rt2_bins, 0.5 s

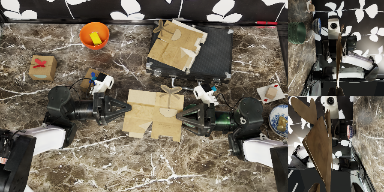R 267 -91 166, 6 100 -2, -6 -1 -100, 38. L 298 63 172, 4 -100 0, 2 0 100, 2. Camera -1 -3 939, 40 2 -92, 1 -100 -2

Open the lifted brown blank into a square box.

0 128 128 128 128 128 129 155 128 128 128 128 128 128 254
